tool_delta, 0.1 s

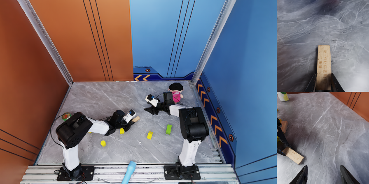R 58 803 541, -80 48 35, 38 -6 93, 59. L -57 881 456, 61 64 46, 60 0 -80, 23. Camera 899, -1 76 65, 100 1 0

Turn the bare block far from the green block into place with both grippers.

R506463528543500491493 L507499493501501501490
